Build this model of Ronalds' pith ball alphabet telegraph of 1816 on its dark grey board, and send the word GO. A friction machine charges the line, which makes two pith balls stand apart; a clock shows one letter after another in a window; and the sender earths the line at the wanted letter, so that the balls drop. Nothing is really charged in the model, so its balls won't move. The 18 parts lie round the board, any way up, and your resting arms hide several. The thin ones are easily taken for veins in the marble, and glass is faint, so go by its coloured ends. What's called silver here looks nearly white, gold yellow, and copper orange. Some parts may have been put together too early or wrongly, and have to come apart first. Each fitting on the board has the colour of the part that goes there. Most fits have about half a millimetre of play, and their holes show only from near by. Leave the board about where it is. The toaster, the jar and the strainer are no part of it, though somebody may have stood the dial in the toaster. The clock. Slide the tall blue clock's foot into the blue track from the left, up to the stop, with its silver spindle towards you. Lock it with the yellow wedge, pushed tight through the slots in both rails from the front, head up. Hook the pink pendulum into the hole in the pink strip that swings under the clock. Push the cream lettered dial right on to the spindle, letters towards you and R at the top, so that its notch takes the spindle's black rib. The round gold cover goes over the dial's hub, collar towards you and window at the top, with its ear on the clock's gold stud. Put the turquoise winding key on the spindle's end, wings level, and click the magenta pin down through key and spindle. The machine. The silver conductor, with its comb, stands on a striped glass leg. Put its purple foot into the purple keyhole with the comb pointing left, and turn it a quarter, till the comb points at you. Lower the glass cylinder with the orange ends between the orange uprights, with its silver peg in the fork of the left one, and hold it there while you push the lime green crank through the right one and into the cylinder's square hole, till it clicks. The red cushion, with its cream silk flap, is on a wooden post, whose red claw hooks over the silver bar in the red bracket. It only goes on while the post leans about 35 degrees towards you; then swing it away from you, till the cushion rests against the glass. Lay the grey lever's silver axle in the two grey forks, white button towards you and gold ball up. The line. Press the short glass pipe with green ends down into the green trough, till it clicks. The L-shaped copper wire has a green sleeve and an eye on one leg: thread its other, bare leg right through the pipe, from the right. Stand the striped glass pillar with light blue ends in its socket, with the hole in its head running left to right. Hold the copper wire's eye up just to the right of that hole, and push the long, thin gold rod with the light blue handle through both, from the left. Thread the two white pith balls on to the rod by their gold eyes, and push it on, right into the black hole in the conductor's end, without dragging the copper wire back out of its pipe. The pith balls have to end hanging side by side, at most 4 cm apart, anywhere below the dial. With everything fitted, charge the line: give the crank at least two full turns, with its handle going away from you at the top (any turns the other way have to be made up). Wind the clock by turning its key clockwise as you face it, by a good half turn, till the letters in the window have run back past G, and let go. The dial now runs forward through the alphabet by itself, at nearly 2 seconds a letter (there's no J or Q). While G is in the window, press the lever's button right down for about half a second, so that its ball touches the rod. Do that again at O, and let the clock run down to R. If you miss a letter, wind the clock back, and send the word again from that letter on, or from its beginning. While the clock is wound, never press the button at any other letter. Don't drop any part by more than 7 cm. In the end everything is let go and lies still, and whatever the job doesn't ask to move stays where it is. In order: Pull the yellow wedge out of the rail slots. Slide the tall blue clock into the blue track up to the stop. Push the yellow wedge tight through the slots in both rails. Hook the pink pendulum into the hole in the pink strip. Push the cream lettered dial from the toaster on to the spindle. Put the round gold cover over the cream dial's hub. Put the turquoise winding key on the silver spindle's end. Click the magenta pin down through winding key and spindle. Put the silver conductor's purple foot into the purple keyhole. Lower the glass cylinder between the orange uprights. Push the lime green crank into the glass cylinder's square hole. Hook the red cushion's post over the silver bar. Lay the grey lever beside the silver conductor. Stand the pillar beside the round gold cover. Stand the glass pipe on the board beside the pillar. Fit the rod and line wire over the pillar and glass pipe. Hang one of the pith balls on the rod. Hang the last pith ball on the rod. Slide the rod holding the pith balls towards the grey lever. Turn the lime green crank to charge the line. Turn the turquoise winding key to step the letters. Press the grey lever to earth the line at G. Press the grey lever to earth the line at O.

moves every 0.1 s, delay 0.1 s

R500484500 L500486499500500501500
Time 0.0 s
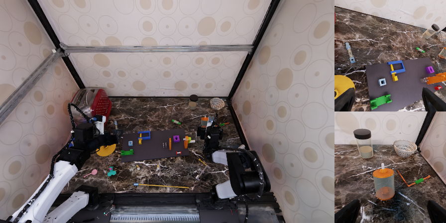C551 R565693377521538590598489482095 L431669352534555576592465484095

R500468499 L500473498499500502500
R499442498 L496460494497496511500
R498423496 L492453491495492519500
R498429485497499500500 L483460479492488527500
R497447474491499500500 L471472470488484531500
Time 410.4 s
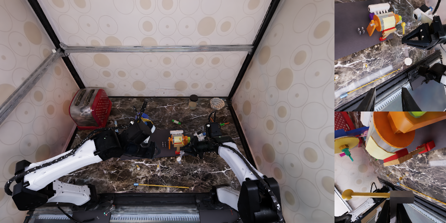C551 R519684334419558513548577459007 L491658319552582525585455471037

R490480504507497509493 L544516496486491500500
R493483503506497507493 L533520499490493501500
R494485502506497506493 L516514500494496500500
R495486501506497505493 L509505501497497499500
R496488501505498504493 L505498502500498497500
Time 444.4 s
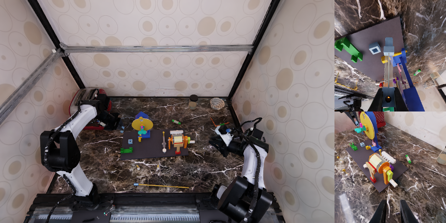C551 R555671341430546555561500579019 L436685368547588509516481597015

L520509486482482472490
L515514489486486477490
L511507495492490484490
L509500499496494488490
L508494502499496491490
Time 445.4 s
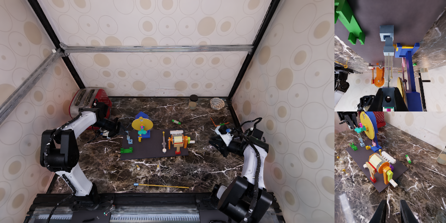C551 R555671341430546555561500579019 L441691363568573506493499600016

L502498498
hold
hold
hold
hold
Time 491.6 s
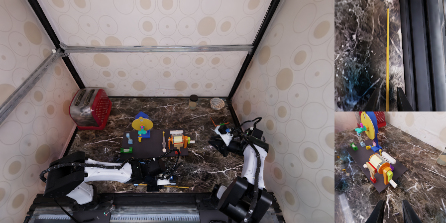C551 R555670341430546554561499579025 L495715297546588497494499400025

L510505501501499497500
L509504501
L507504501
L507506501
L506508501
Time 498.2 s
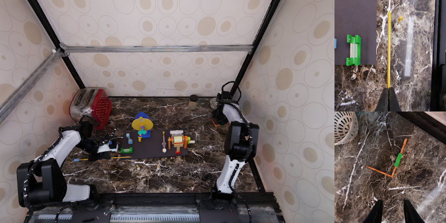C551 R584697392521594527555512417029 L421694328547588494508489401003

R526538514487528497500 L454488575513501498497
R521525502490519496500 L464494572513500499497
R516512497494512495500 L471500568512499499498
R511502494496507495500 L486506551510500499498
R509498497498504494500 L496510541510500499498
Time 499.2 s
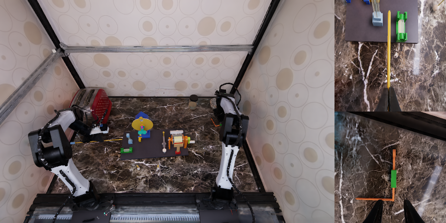C551 R591707397527596507528500404029 L405697353549587496508491401003

R501504500 L499496522510499499497
R500504499 L499496521510499500497
R499502500 L498496517508499500497
L498497513506500500497
L498498507503500500497
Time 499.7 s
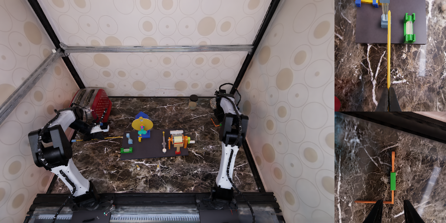C551 R592708397528596506528498404029 L405697357550587503509499400003

L499499503
hold
L500501498
L500501498
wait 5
R502508500500500499500
R504517500
R505523500
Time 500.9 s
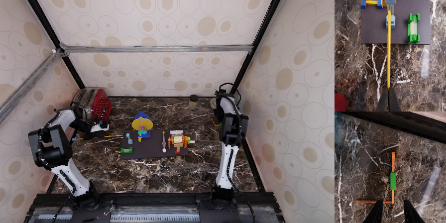C551 R592708397528596507528498404029 L405696359550586505509501400003

R506526499
R508523500
R507516501
R506512502
R505512501
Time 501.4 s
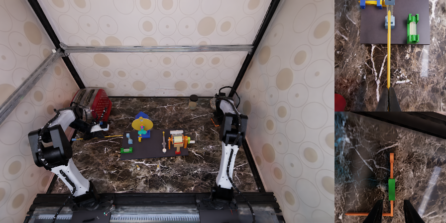C551 R593715397528596506527498404029 L405696359550586505509500400003

R505514500
R505516499
R505516499
R504514499
R503510498
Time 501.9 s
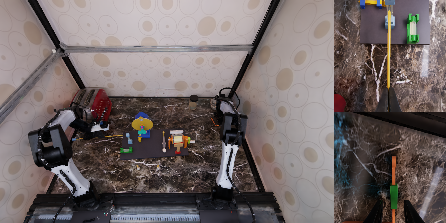C551 R594718398528596506526498404029 L405696359550586505509500400003

R503508498
R503506498
R503506497
R502506497
R503506497
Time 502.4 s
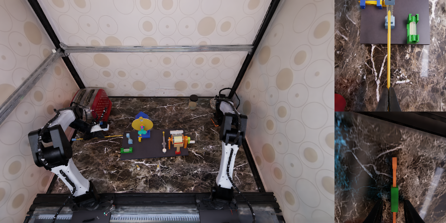C551 R594719398529596507527499404029 L405696359550586505509500400003

R502504498
R502502499
R502502499
R501502499500500499470
R501502499500500499470
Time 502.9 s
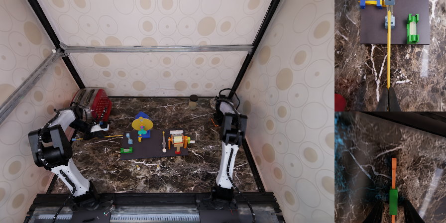C551 R594719398529595507528499404020 L405696359550586505509500400003

R500501496499500499489
R500502495498500500492
R500502495498500500492
R500502495498500500492
R500502495
R500502495
R500502495
R500502495
R500502495
R500502495
R500502495
R500502495
R500490493497500500492
R500479492496500500492
R495464491499497498492
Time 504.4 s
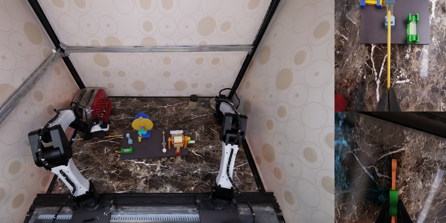C551 R594719398529595508528499404009 L405696359550586505509500400003

R490450491503494496492
R479433483508490494492
R469417476512488493492
R459412473514485492492
R455416473515485492492
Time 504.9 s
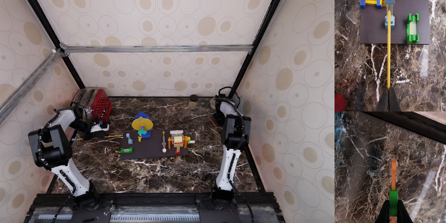C551 R589706388531595509536497407009 L405696359550586505509500400003

R453428470514485492492
R452437466513485492492
R450442465513485491492
R448443464515485491492
R445447464516485491492
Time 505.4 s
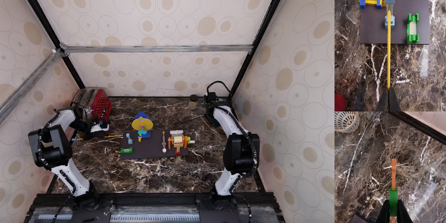C551 R568682375534589531557507418009 L405696359550586505509500400003

R443452464517485491492
R440460467518484491492
R437467470519484491492
R434476475520484492492
R431482480521484493492
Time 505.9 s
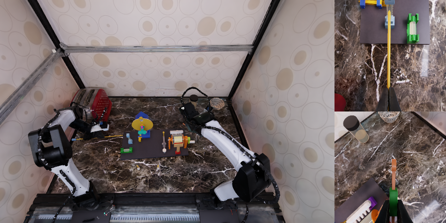C551 R540670361530577556581511442009 L405696359550586505509500400003

R428491487522483495492
R425497493523483497492
R424509500522483497492
R422516503521483498492
R424521507521483499492
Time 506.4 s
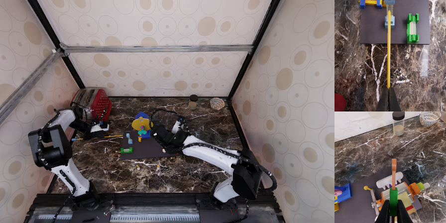C551 R510676353517563576595509471009 L405696359550586505509500400003

R424521509520483501492
R427524512519484501492
R428525513518485502492
R433525512516486502492
R438524511515487503492
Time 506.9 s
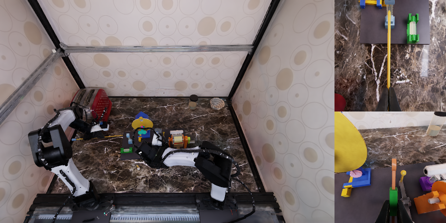C551 R485696354504550587600501495009 L405696359550586505509500400003

R449519508512489503492
R457516505510491503492
R468500504508495505492
R475488503507497506492
R482488500504497504492
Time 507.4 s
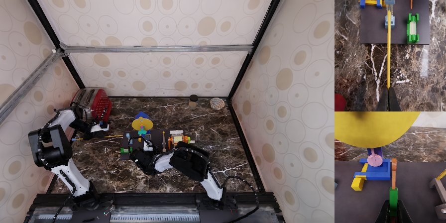C551 R473709356496542591600496506009 L405696359550586505509500400003

R485489499503498504492
R486489499503498504492
R486489499502498505492
R488490499502499505492
R492491501502500504492
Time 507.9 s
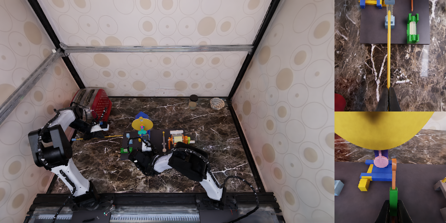C551 R470708356493540591600497509009 L405696359550586505509500400003

R496495501
R500498501
hold
hold
hold
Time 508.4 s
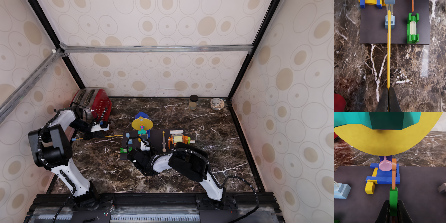C551 R468707356492539592600500509009 L405696359550586505509500400003

R498501499
R495502498
R494502497500500499492
R496503497
R500503498
R502504499
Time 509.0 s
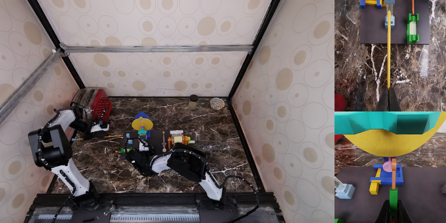C551 R466706356491538592600500509009 L405696359550586505509500400003

R502504499
R502504499
R502504499
R501502500
hold
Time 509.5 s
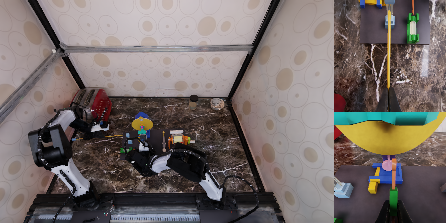C551 R467707356492539592600499509009 L405696359550586505509500400003

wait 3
R500499501
R501499502
R501499502
R501499502
R501499502
R501499502
hold
hold
R497500500
R494500498
R491500498
R490501498
R490502498
